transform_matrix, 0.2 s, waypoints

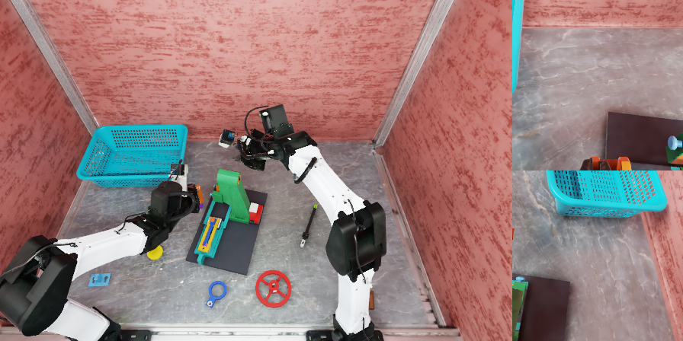R 448 -19 257, 42 67 -62, 89 -17 42, 26. L 402 127 149, 89 -18 -42, -16 -98 10, 6. Camera -123 -66 882, 63 -1 -78, 0 -100 1
right matrix: -0.177 0.892 0.417 0.448 0.724 -0.169 0.668 -0.019 0.666 0.420 -0.616 0.257; gripper: 0.026
left matrix: 0.430 -0.157 0.889 0.402 0.022 -0.983 -0.185 0.127 0.902 0.099 -0.419 0.149; gripper: 0.006

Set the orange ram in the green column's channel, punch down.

right matrix: -0.175 0.907 0.383 0.449 0.708 -0.154 0.689 -0.015 0.684 0.392 -0.615 0.252
left matrix: 0.276 -0.187 0.943 0.410 -0.025 -0.982 -0.187 0.110 0.961 0.028 -0.276 0.168; gripper: 0.000
